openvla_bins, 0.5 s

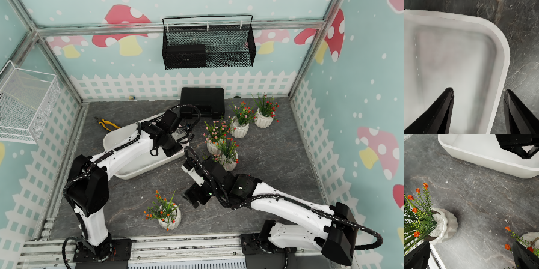R -33 183 819, -61 14 78, 60 -57 57, 91. L -121 44 976, 12 18 98, 52 83 -22, 50. Camera 957, 1 -56 -83

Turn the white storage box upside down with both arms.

128 128 128 128 128 128 255 130 128 129 126 128 130 139
